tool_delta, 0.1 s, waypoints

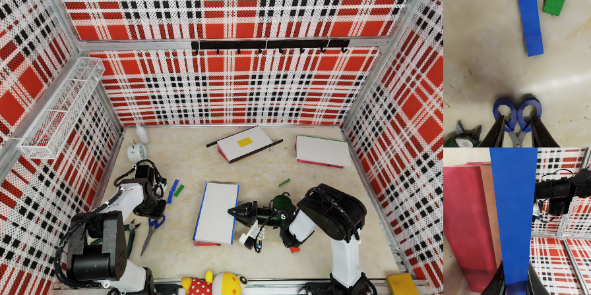R 29 801 356, -98 11 17, -10 -99 3, 16. L -257 851 376, 1 99 11, 97 2 -25, 27. Camera 890, -1 77 63, 100 1 0

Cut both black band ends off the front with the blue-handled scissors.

R502500502499501500484 L493499503500495499499
